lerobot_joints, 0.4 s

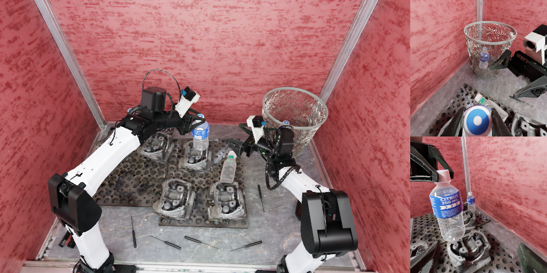R joints 6 93 56 36 -52 2, 428 -134 279, 55 83 -3, 83 -55 -3, 89. L joints -25 103 104 -25 32 13, 432 -2 351, 46 -81 -35, -87 -50 1, 29. Camera -134 -41 882, 67 2 -74, 3 -100 0
{"right_j1.pos": 5.6, "right_j2.pos": 92.6, "right_j3.pos": 55.6, "right_j4.pos": 36.3, "right_j5.pos": -51.8, "right_j6.pos": 1.7, "right_grip.pos": 99, "left_j1.pos": -25.1, "left_j2.pos": 103.0, "left_j3.pos": 104.1, "left_j4.pos": -25.0, "left_j5.pos": 32.1, "left_j6.pos": 12.7, "left_grip.pos": 32}

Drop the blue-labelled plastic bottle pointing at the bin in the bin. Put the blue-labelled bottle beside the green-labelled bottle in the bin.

{"right_j1.pos": 9.7, "right_j2.pos": 98.4, "right_j3.pos": 50.7, "right_j4.pos": 48.3, "right_j5.pos": -60.2, "right_j6.pos": 2.0, "right_grip.pos": 100, "left_j1.pos": -25.1, "left_j2.pos": 103.0, "left_j3.pos": 104.1, "left_j4.pos": -25.0, "left_j5.pos": 32.1, "left_j6.pos": 12.7, "left_grip.pos": 15}
